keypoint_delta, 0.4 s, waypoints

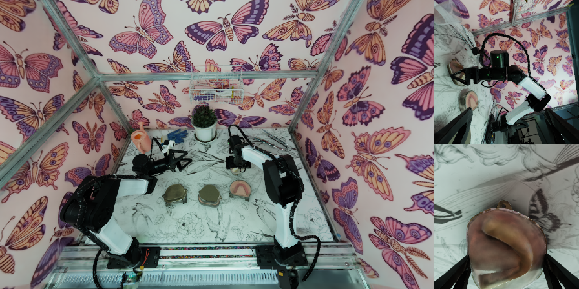R 108 774 474, 0 97 25, 100 -1 3, 89. L -143 582 405, 95 -10 30, -2 -97 -25, 95. Camera 798, -1 77 64, 100 1 0

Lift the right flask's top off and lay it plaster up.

R500500501525499499475501497 L500501499499494501501502503
